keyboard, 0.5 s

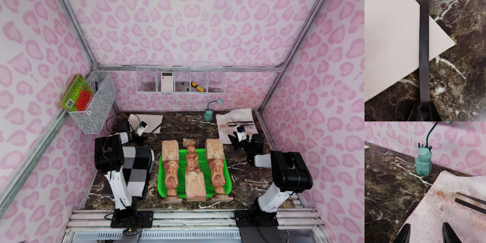R 306 783 552, -42 29 86, 89 -8 46, 37. L -261 875 598, 46 72 52, 79 -6 -61, 9. Camera 889, -1 76 65, 100 1 0

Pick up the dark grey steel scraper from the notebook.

R> a42 f9 w27 k4 q19 l3 x1 L> d51 r2 s7 e15 j1 x9
